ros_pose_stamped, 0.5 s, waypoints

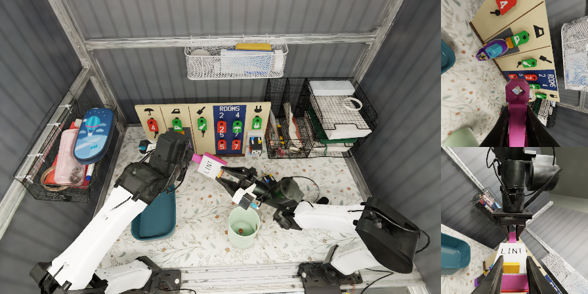R 229 50 327, 32 89 33, 50 -45 74, 31. L 312 166 332, 79 -11 -60, 51 -43 75, 22. Camera -112 57 900, 61 -1 -79, -4 -100 -2
right_pose: {position: {x: 0.2288, y: 0.0495, z: 0.3271}, orientation: {x: -0.280, y: -0.508, z: -0.804, w: 0.132}}
right_gripper: {position: 0.0315}
left_pose: {position: {x: 0.3116, y: 0.1663, z: 0.3322}, orientation: {x: 0.770, y: 0.454, z: 0.350, w: 0.278}}
left_gripper: {position: 0.0218}

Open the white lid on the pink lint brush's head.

right_pose: {position: {x: 0.2325, y: 0.0528, z: 0.3181}, orientation: {x: -0.289, y: -0.515, z: -0.796, w: 0.133}}
right_gripper: {position: 0.0231}
left_pose: {position: {x: 0.3115, y: 0.1655, z: 0.3301}, orientation: {x: 0.774, y: 0.452, z: 0.348, w: 0.274}}
left_gripper: {position: 0.0000}
